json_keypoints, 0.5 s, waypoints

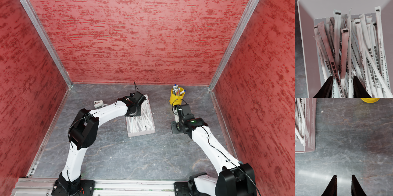R 293 -224 136, 47 10 -88, 21 -98 0, 20. L 431 29 63, 47 0 -88, 5 -100 3, 32. Camera -121 -55 894, 63 0 -78, 1 -100 1
{"right": {"points": [237.1, -235.9, 241.1, 288.8, -204.6, 135.5, 297.2, -244.2, 135.6]}, "left": {"points": [374.7, 28.7, 169.0, 432.0, 2.9, 63.6, 429.2, 54.3, 62.0]}}

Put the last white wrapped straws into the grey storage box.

{"right": {"points": [237.1, -235.9, 240.9, 288.7, -204.2, 135.2, 297.2, -244.5, 135.3]}, "left": {"points": [377.4, 30.2, 221.5, 432.8, 8.7, 113.9, 428.9, 61.3, 114.3]}}
